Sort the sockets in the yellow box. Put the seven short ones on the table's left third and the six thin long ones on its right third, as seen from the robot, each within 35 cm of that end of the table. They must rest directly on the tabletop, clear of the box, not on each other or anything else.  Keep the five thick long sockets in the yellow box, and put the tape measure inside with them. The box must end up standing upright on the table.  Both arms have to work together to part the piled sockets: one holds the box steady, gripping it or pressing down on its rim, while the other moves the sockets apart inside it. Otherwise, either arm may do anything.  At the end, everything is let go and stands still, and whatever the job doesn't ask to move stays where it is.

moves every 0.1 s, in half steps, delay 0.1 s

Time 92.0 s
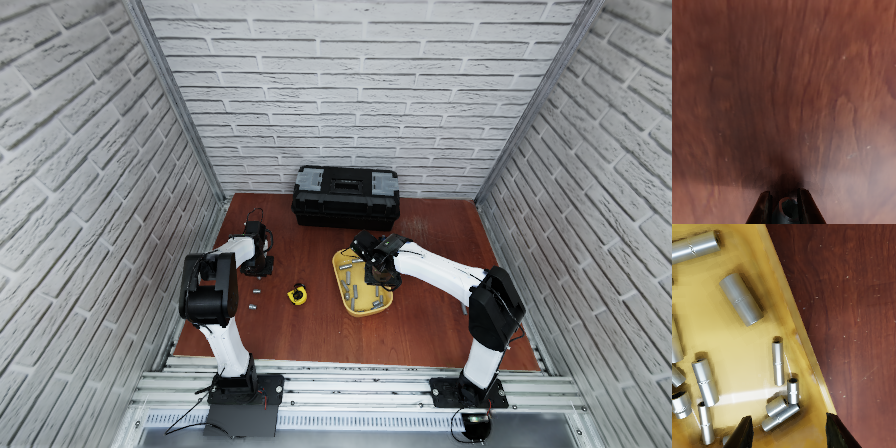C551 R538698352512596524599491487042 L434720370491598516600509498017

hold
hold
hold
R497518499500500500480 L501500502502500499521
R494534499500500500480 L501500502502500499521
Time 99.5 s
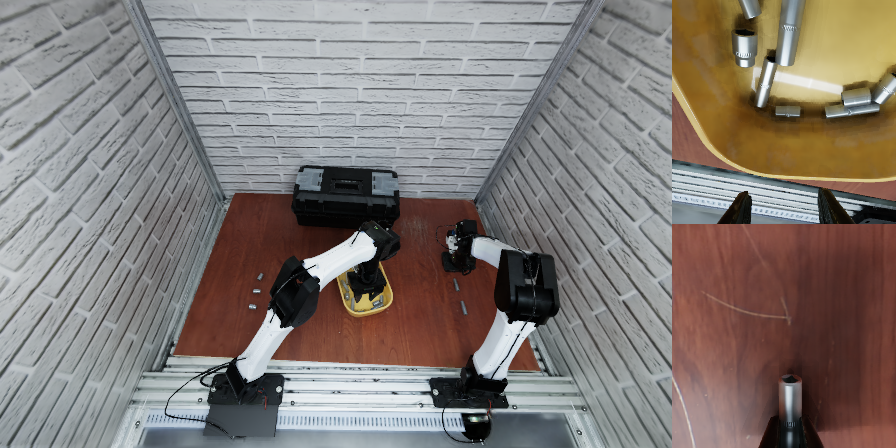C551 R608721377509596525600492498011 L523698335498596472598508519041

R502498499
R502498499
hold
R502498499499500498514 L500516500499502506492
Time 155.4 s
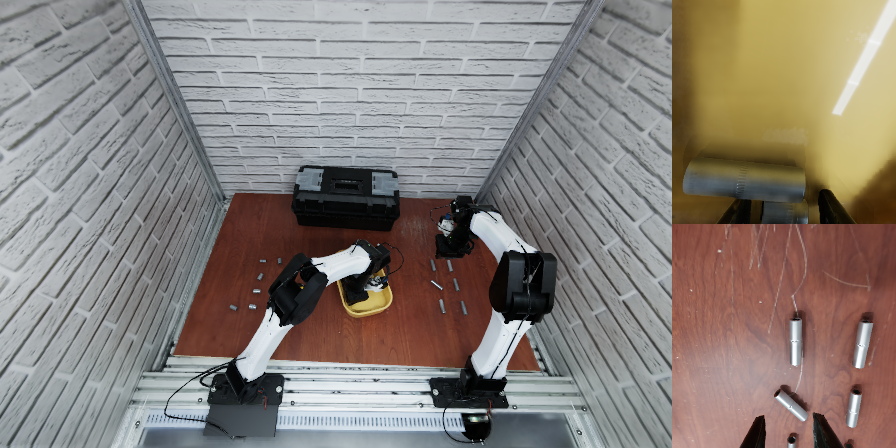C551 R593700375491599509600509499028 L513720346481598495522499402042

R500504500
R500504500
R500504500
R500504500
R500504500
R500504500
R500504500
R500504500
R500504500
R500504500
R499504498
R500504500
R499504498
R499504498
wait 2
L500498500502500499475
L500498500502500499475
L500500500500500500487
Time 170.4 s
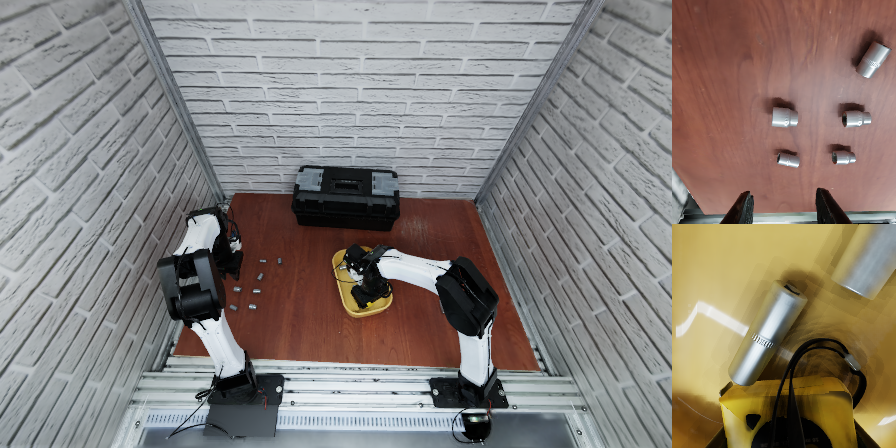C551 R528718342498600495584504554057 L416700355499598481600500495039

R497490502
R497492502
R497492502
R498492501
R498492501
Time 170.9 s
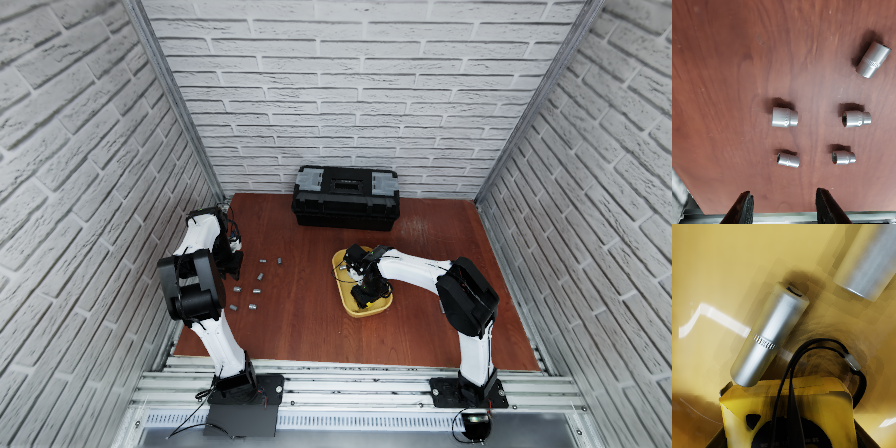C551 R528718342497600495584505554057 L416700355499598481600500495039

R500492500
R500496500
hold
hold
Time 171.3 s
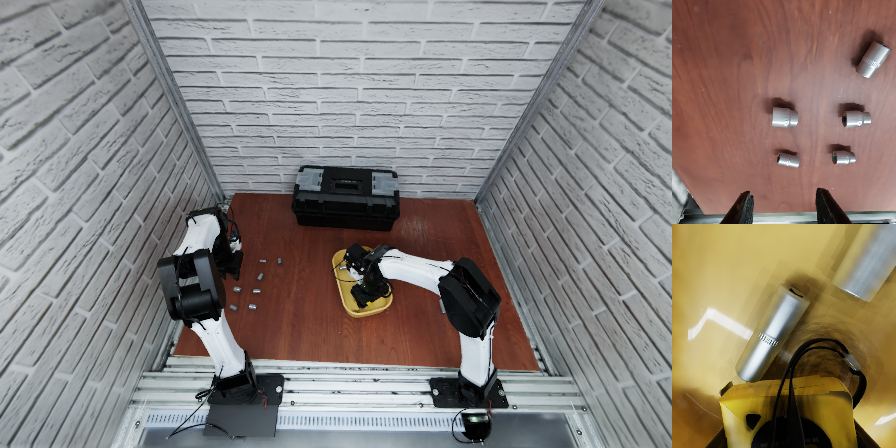C551 R527717342496600496584505554057 L416700355499598481600500495039

R503500501500500500514
R501500502500500500514
R500500500500500500511
hold
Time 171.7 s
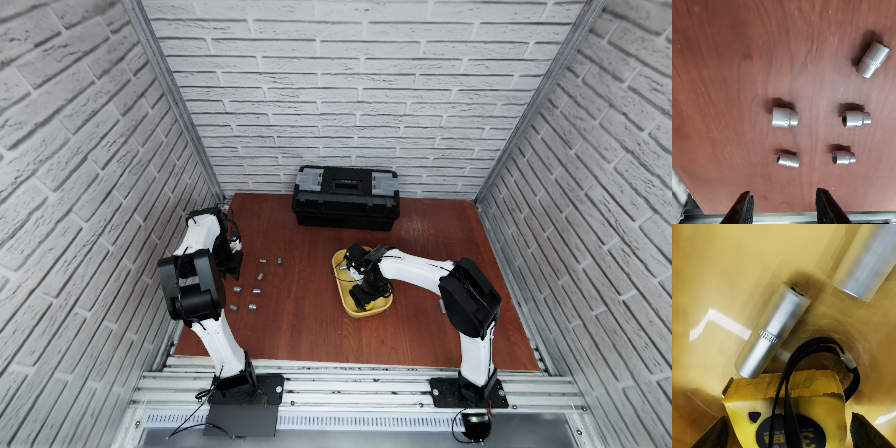C551 R527716342496600497584505554070 L416700355499598481600500495039

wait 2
R502494499
R502484499
R501462502
R501442502
R499422503
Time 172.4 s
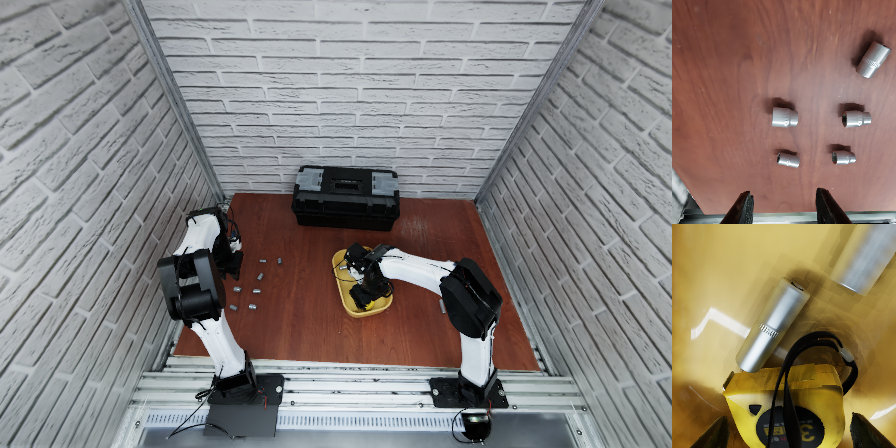C551 R527714342496600496584505554070 L416700355499598481600500495039

R501414502
R505418497
R510424493
R513442491494500494500
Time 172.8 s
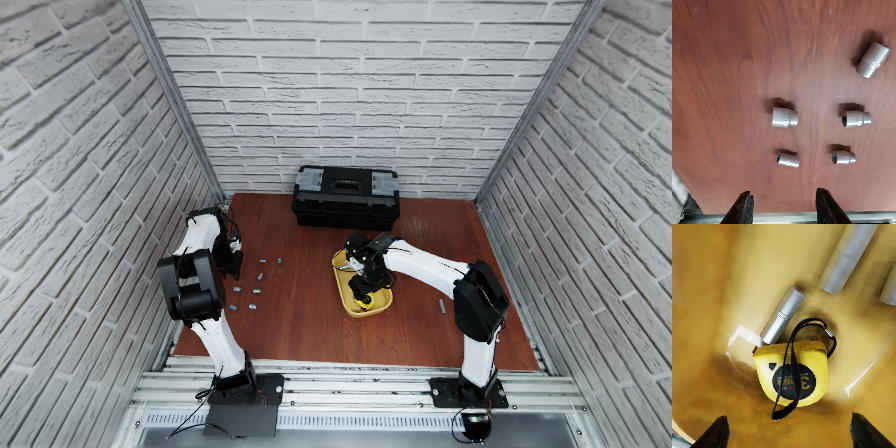C551 R526702344494600499584506554070 L416700355499598481600500495039

R513456491494500494500
R512474492495500496500
R510486493
R508492497
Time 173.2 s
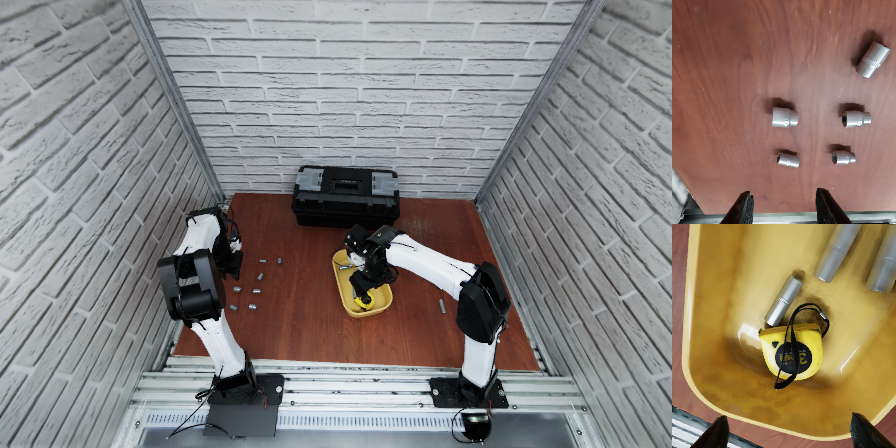C551 R527696343495600497584505554070 L416700355499598481600500495039

R504490499
R503490501
R501492502
R501494504
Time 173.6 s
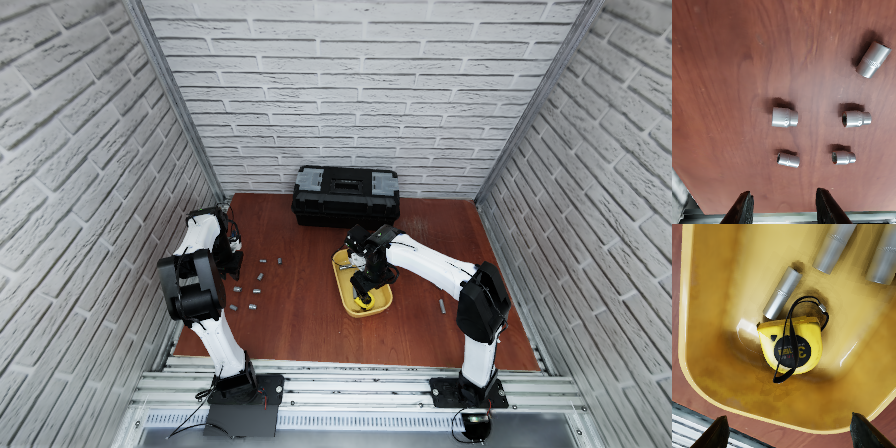C551 R527695343496600496584505554070 L416700355499598481600500495039

R499496503
hold
hold
hold
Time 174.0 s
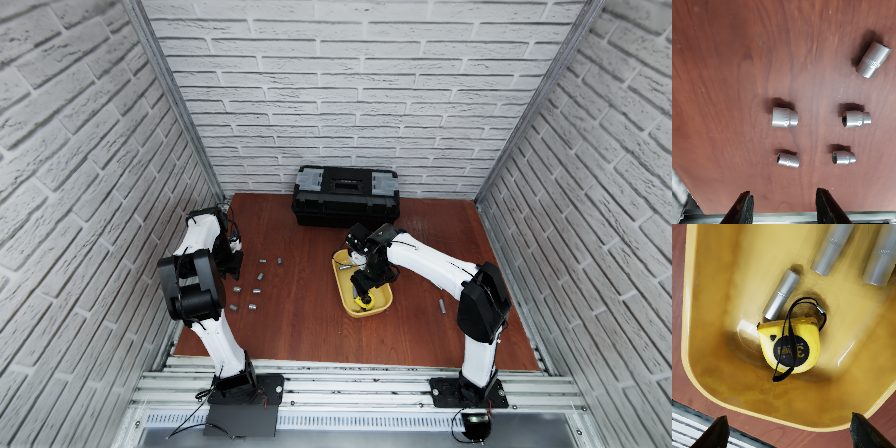C551 R527695343496600496584506554070 L416700355499598481600500495039

hold
hold
hold
hold
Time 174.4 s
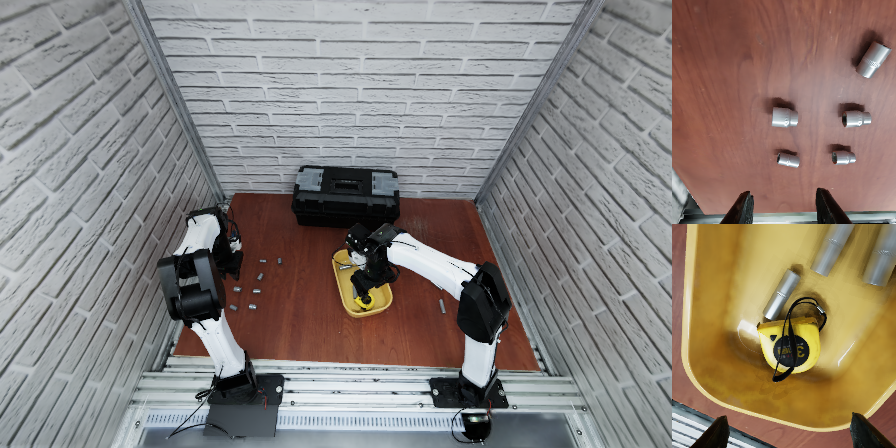C551 R527695343496600496584506554070 L416700355499598481600500495039

hold
hold
hold
hold
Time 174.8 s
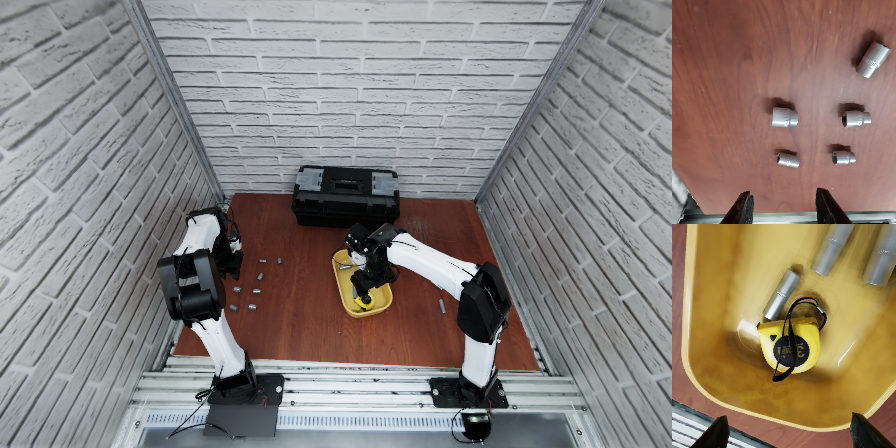C551 R527695343496600496584506554070 L416700355499598481600500495039

hold
hold
hold
hold
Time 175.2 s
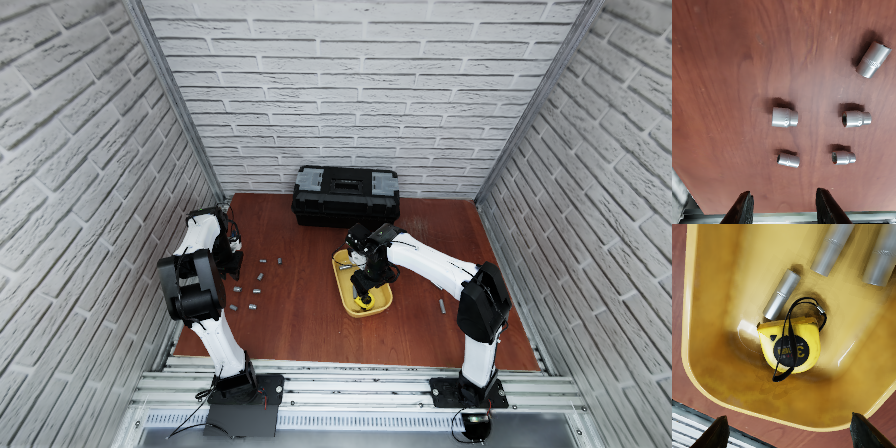C551 R527695343496600496584506554070 L416700355499598481600500495039

done
